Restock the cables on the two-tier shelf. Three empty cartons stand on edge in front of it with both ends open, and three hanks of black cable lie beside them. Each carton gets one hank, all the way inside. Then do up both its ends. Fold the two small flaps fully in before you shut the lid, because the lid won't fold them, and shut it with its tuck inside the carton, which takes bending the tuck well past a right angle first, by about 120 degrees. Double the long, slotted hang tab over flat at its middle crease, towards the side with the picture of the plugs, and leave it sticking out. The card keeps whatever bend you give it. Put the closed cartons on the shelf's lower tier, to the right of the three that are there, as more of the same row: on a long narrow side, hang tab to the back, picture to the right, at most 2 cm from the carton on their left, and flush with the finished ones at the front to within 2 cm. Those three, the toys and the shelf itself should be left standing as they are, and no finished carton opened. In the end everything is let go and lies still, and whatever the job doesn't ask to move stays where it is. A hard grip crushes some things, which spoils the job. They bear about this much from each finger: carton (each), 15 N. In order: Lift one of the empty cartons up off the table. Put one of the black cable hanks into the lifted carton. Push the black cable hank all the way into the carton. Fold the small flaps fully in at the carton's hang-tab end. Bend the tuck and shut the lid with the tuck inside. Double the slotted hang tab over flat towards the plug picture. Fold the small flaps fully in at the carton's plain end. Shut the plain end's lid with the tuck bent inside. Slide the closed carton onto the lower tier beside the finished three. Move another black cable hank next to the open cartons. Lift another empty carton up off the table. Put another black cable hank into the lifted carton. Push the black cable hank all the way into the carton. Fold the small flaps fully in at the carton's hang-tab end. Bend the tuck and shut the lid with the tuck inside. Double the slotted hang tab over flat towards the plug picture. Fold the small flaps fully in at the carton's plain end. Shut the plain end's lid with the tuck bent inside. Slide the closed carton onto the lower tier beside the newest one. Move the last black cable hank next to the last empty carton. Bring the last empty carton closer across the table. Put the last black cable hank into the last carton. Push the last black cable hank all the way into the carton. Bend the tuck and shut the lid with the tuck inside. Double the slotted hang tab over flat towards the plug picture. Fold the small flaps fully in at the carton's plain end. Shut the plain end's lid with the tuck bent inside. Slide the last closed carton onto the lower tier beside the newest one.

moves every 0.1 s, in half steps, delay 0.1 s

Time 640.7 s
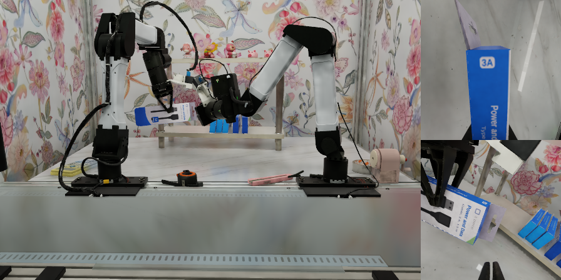C511 R488539582458512590580459543007 L463542593528596494523487404021

R565496475528516423513 L504488544499338512500
R538492466528514423526 L500486546501336514500
R512492453528512423517 L498484546503334514500
R488488463529510425525 L498482546503334516500
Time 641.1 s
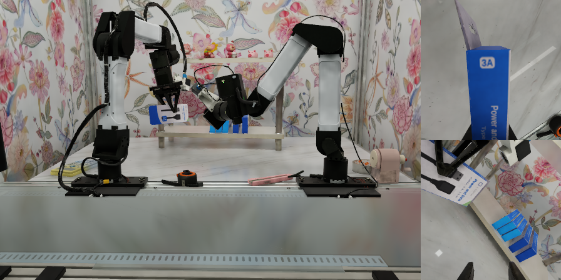C511 R495540577466513593562428532035 L464543595518598504583487445021

R473484473529510427517 L498480550505334516500
R458482496529510429526 L496486550501332516500
R452480508529510431517 L492492540499332518500
R457478528531508429524 L487492529499366516500
